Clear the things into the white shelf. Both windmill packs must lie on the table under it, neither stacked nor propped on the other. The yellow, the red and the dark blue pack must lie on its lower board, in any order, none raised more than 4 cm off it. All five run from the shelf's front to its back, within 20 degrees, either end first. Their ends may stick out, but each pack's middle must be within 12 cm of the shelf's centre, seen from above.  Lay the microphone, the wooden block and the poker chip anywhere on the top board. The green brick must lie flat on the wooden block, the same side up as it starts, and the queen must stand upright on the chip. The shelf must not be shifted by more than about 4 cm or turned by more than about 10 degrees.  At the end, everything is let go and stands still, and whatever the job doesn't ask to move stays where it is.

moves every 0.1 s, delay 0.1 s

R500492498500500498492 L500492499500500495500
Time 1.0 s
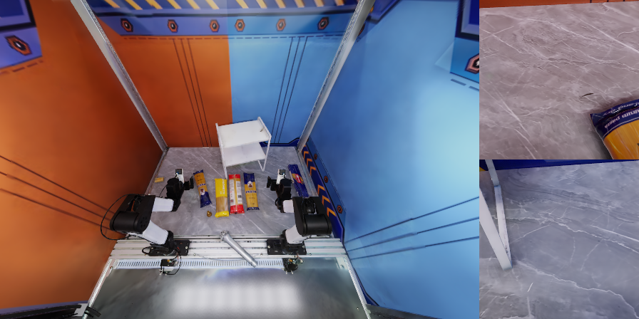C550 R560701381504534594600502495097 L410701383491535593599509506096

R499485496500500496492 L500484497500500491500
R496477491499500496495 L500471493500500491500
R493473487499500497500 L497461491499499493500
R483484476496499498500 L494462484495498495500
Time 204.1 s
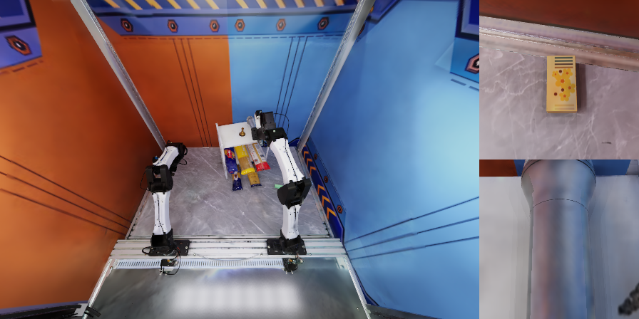C550 R523635419480554582597498525034 L371702396430570485481503598087

R500496500
R500496500
R500496500
R501497500
R500497500
R500497500
R500497500
R501498500
hold
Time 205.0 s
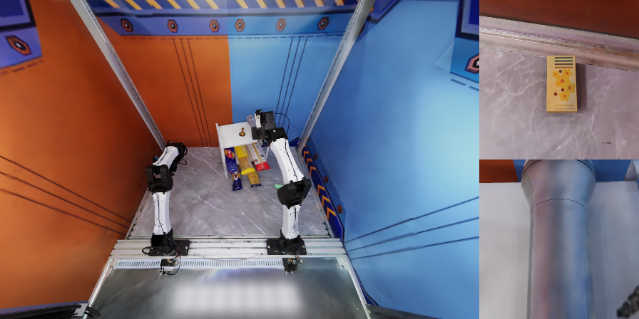C550 R523634419480553583597498524034 L371702396430570485481503598087

hold
hold
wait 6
R500501500500499500517 L500500500500500500476
R500501500500500500517 L500500500500500500476
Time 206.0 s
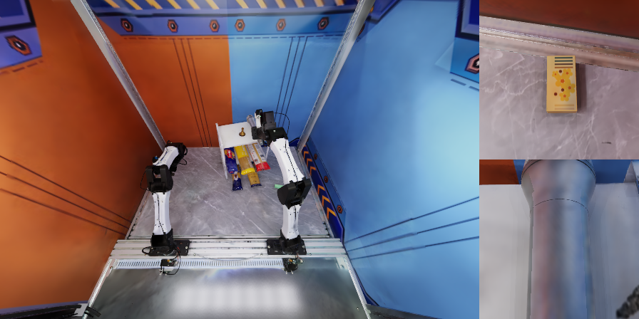C550 R523634419480553583597498524034 L371702396430570485481503598082

R499502499500499500516 L500500500500500500487
R499505498
R501507497497500499500
R500505497497500499500
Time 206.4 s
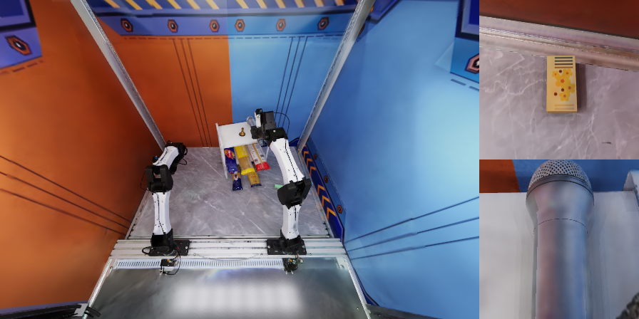C550 R522633420480551584597498524049 L371702396430570485481503598064

R502497491 L491505499
R504489485 L481511497
R506477476499500499500 L467520496
R508468470501500500500 L455524497
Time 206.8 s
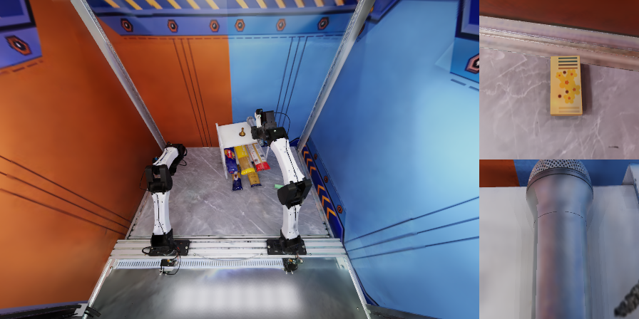C550 R523632418480552583597498524049 L369705394431570484481505598064

R510469465503500500500 L456526500503499501500
R511471463506501501500 L462526504504500501500
R511481462507502501500 L474523508504502502500
R511486466509503502500 L482524508503503502500
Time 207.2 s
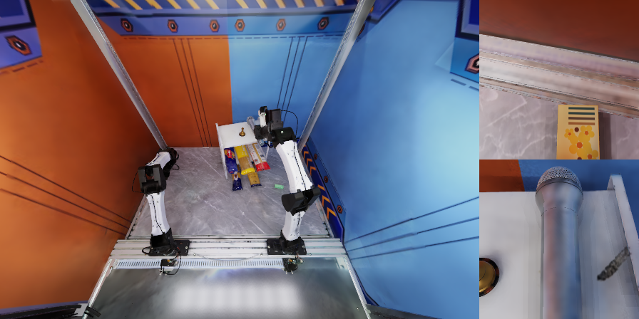C550 R526623406480549585597498524049 L356713390432571481478505597064

R513492468508504502500 L488522508503503502500
R515496467506505501500 L490520507502502501500
R521508465501506500500 L491518506
R527518464496508499500 L490517504
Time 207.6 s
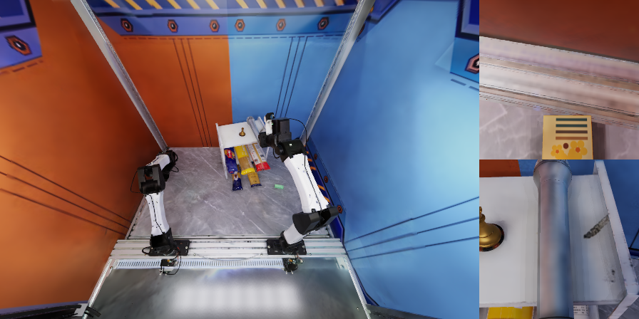C550 R531621392482545588598498522049 L353718392431571484480503598064

R535537466492510499500 L492517501
R540552468491512499500 L494517499
R545565470489513498500 L496516499
R544564473490513499500 L497515499
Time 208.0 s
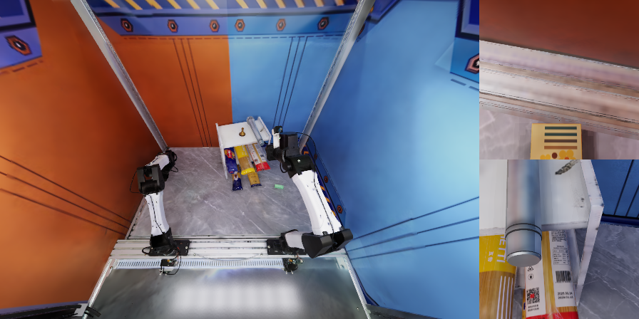C550 R541633378489551585599498514049 L352718393431571486480500598064

R543558475492513499500 L497514499
R542557475493513500500 L497514498
R540556475494512500500 L497514498
R539555476494512500500 L497512498
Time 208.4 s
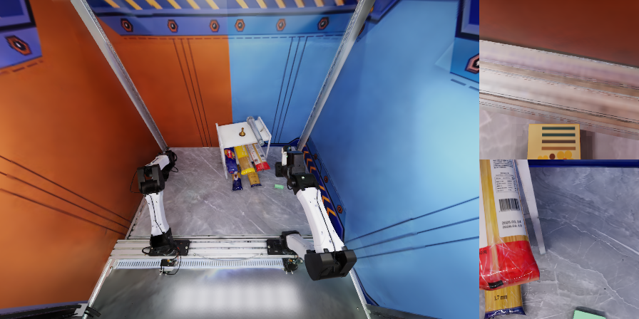C550 R556654367502560580600497500049 L352720393431571486481501598064

R532546481495509501500 L498507498
R526538485496507501500
R517527491497503500500 L500498500
R512522494498501500500 L500498500
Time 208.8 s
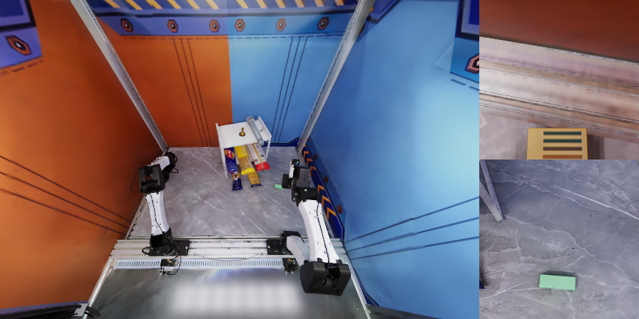C550 R568669359512565575599498487049 L351722392431571484481503598064

R505513498 L500498500
R502508501 L500498500
R499504503
R499503503 L500498500
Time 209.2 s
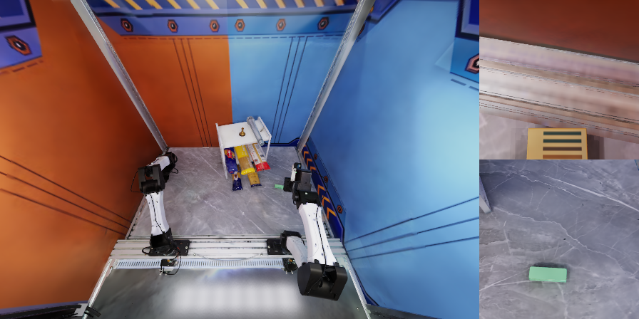C550 R570672357513566574599498485049 L351722392431571484481503598064

R500504502 L500498500
R500505502
R500505501
R500505501
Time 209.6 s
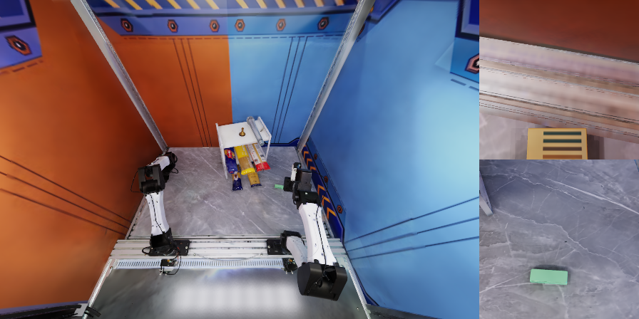C550 R570672358512565575599498486049 L351722392431571484481503598064

R500504500
R500503500
hold
hold
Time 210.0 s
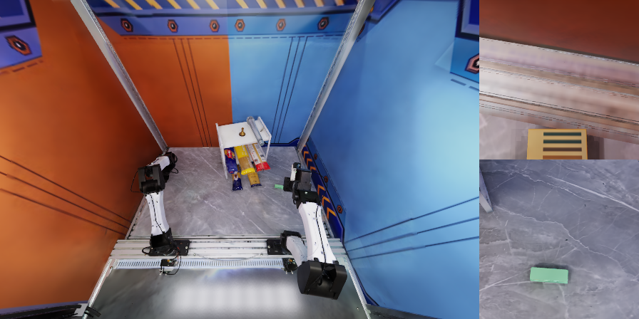C550 R570673358512566574599497487049 L351722392431571484481503598064

hold
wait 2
L500499500500500500460
L500499500500500500460
L500499500500500500460
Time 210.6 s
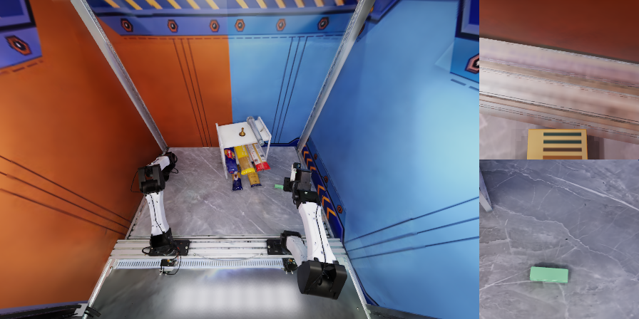C550 R570673358512566574599497487049 L351722392431571484481503598037

L500499500500500500472
L500499500500500500473
L500499500500500500473
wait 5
L501491501
L503483500
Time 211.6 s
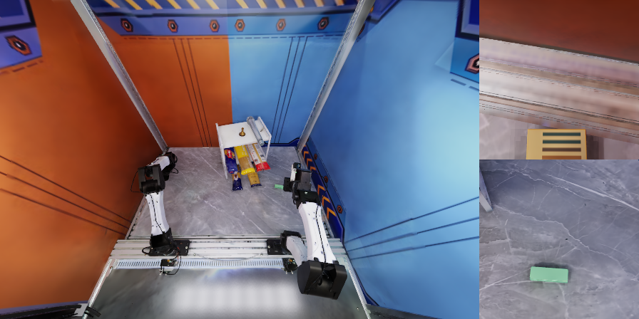C550 R570673358512566574599497487049 L351722392431571484481503598028

L510476498501503501490
L516468497503504501490
L528468493504508501490
L540473491504511501490
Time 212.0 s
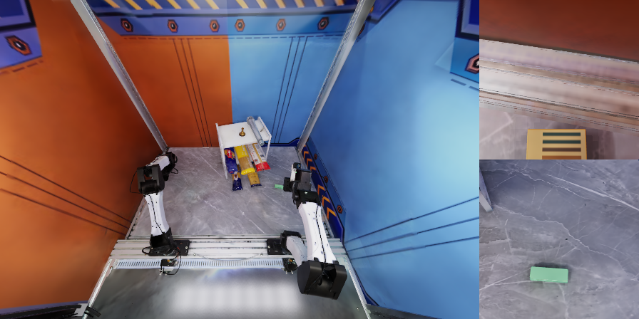C550 R570673358512566574599497487049 L354718389431571484482505598028

L553482485503516500490
L560487484503518500490
L566489481504520500490
L569488482506521500490
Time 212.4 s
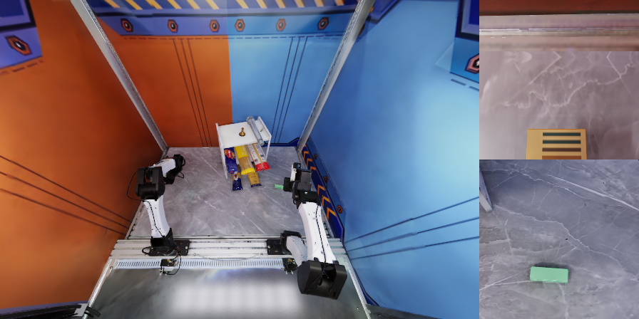C550 R570673358512566574599497487049 L371713381429570494499508600028

L572491480506521499490
L573494479506521499490
L573498478506520499490
L573502475506518498490
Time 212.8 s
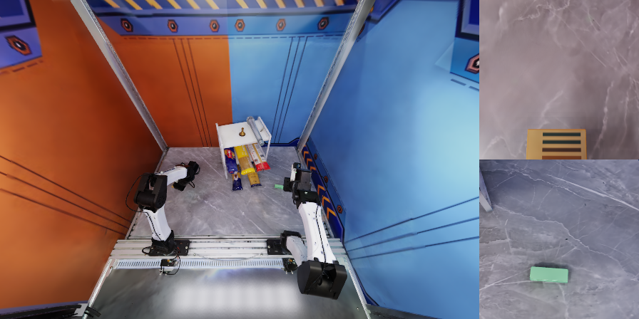C550 R570673358512566574599497487049 L397711372430570513526508596028

L569506475505517498490
L565508474505515498490
L560507480504511498490
L557504485504508498490
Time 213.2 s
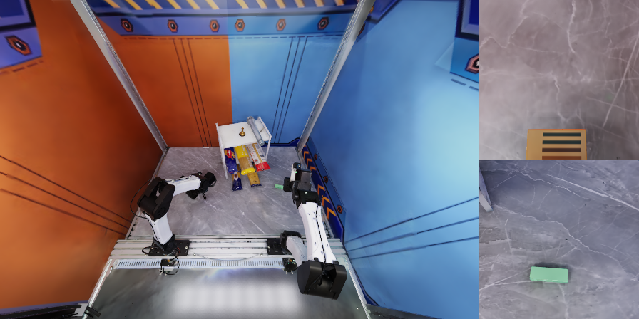C550 R570673358512566574599497487049 L421713363436570531548506587028

L545506494503503498490
L537510501501500498490
L520517504
L510522504
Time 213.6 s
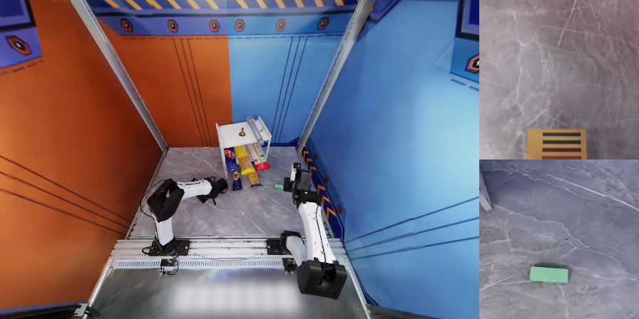C550 R570673358512566574599497487049 L437714362440570539556502583028

L503522502
L502520503
L503514503501499497490
L502511502
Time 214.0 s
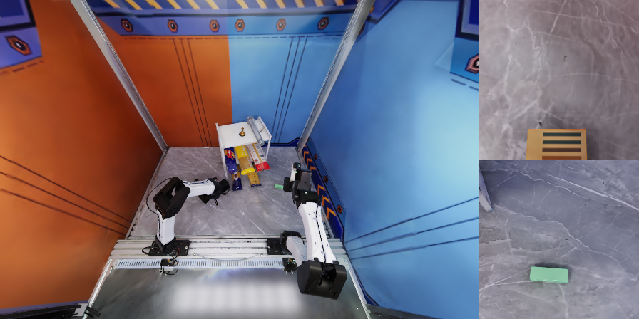C550 R570673358512566574599497487049 L438718363439569538555503583028

L500511500
L499510499
L499509498
L498509498
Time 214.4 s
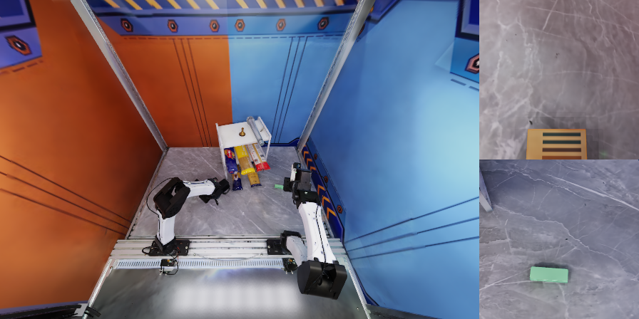C550 R570673358512566574599497487049 L438718363440570539555501583028

L498508498
L499507498
L500504498
L501502499
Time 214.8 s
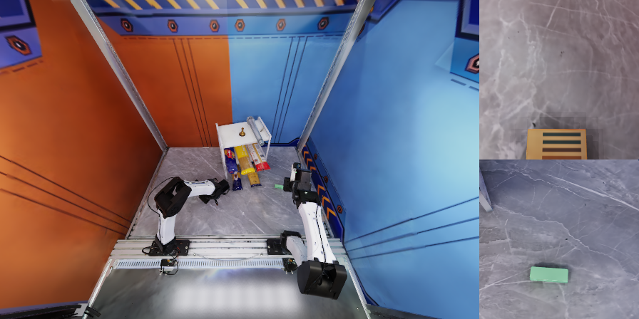C550 R570673358512566574599497487049 L438720363439570538555502584028

hold
hold
hold
hold
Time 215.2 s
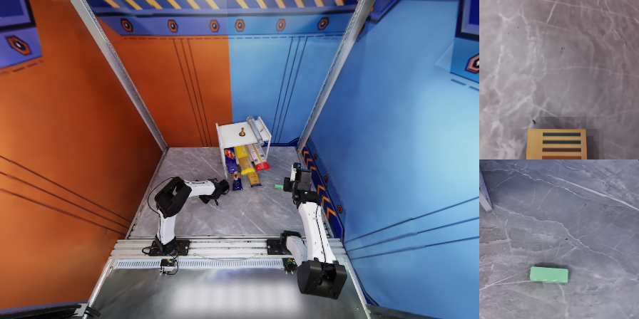C550 R570673358512566574599497487049 L438721363440570538555502584028

R500500500500500500514 L500499500500500501517
R500500500500500500514 L500499500500500501517
R500500500500501500508 L500499500500500501516
hold
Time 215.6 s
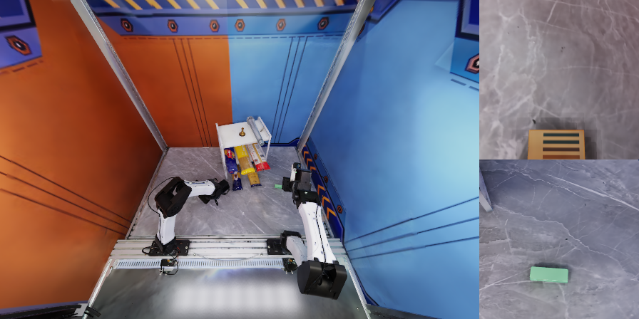C550 R570673358512566574599497487063 L438721363440570538555502584043

hold
hold
R491502499500498500500 L505489497
R482505499500495500500 L510479495
R463511498501489500500 L513466492
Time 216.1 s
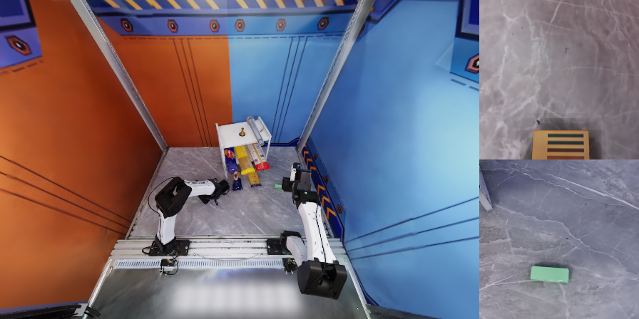C550 R568674358511567574599498488063 L438720362439570537554503584044

R451512497503486500500 L516456489501502499500
R438513496505483500500 L503454488502506500500
R433512498507482501500 L491454489502510500500
R430512499507482501500 L473455492502516501500
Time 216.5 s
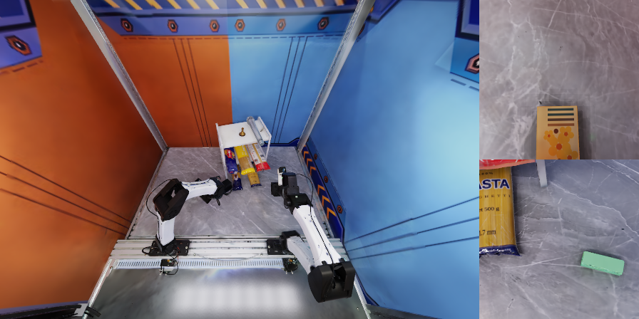C550 R550681355496568573600497508063 L442711360440570539557503582044

R430511501508483502500 L461456494501522503500
R429511503508484503500 L456457501502526503500
R429511504508484503500 L459457508504528502500
R427510505508483504500 L464459511505530502500
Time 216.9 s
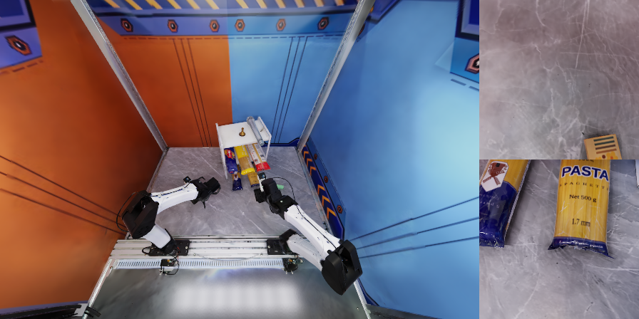C550 R525689352477567571594497533063 L429699355448571548570503571044

R425508505508482505500 L467462512504531503500
R423507505508482506500 L469464511503532503500
R421506504508481507500 L472463512503534502500
R418503504509479508500 L473464511503535502500
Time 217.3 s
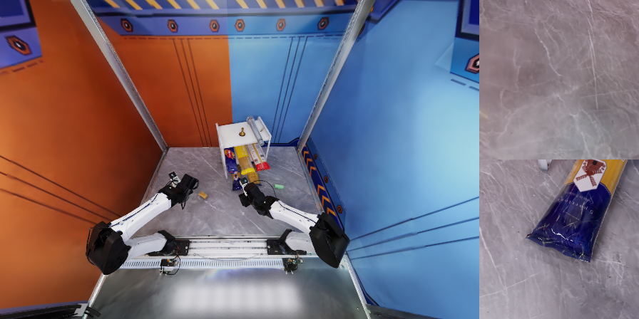C550 R503698350462566565585496553063 L413688355459569559583502555044

R413498505509478510500 L475463511504537502500
R410493505509477511500 L484468511504535502500
R410492503509476511500 L492470512505534502500
R422492501508478510500 L502471514507530501500
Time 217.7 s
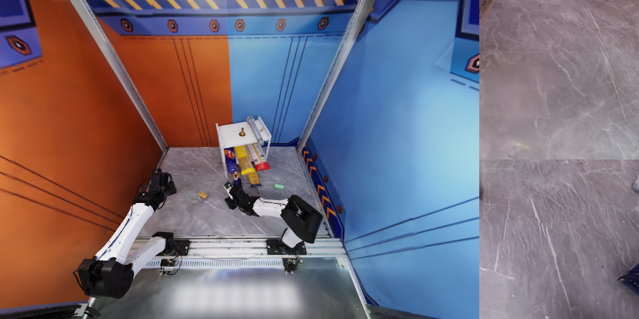C550 R480706350448564557572497569063 L399681353473572564593502537044

R433492500507480509500 L505468515509525500500
R449492499505484507500 L508471514510518501500
R459491499504487506500 L509475513510514501500
R472490499504491505500 L509478512510510501500
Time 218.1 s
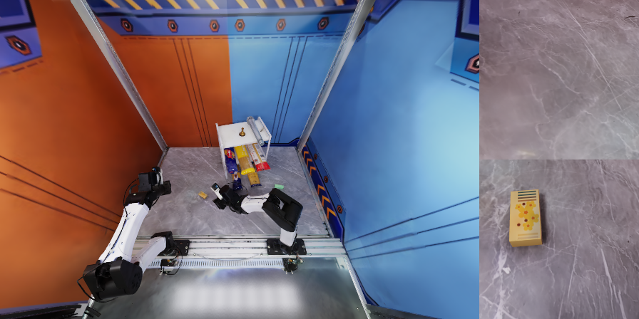C550 R462708350436560549560498580063 L398678354485573567598501520044

R481490499503494504500 L506479511510507501500
R486491499503495503500 L504479511510505501500
R488492499502496503500 L503478511510504501500
R488492500502496503500 L502479510510503501500
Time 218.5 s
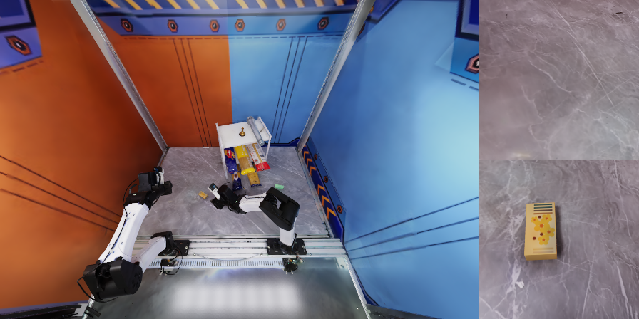C550 R459708349434558547557499582063 L400678354489573568599501515044

R489492500502497503500 L501481509509502501500
R491493500502497502500 L500487507506501500500
R494496499 L500493504503500500500
R497498499 L500498502
